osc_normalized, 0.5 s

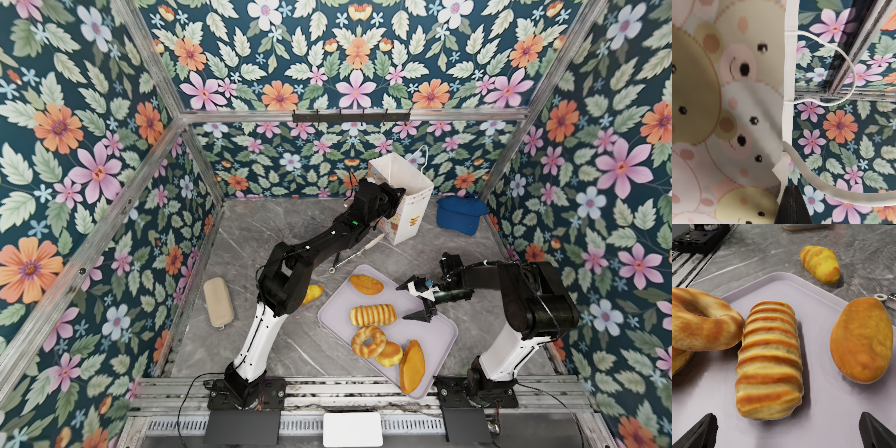R 236 -143 64, -5 91 -41, 100 8 4, 88. L 515 -145 275, 66 -75 -8, 5 -6 100, 0. Camera -115 62 881, 63 0 -77, -1 -100 -1

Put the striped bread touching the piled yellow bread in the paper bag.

[0.003, -0.004, 0.000, -0.003, 0.005, -0.006, -0.88, 0.000, 0.000, 0.000, 0.000, 0.000, 0.000, 0.99]
